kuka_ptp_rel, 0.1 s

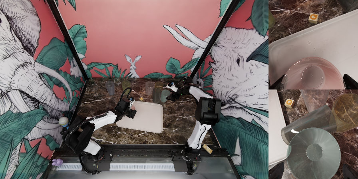R joints -7 113 87 -44 -39 -60, 448 -254 112, 33 58 -74, 86 -51 -2, 90. L joints -35 85 42 -3 -3 -2, 315 85 84, 57 -37 -73, -54 -84 0, 89. Camera -127 64 882, 63 -1 -77, 0 -100 1

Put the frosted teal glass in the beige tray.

R: PTP_REL {A1 0.79, A2 0.85, A3 -0.33, A4 1.75, A5 0.28, A6 0.93}
R: GRIP(90.6)
L: PTP_REL {A1 -0.01, A2 -0.62, A3 0.04, A4 -0.69, A5 0.02, A6 -0.01}
L: GRIP(90.6)
